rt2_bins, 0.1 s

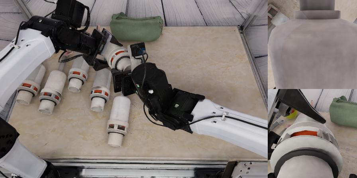R 320 33 235, 80 46 -38, 42 -89 -20, 85. L 388 83 226, 24 -68 -69, 57 -48 67, 72. Camera 5 1 695, 47 2 -88, 1 -100 -1

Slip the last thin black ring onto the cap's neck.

0 118 121 133 128 128 128 0 129 129 128 128 128 128 94
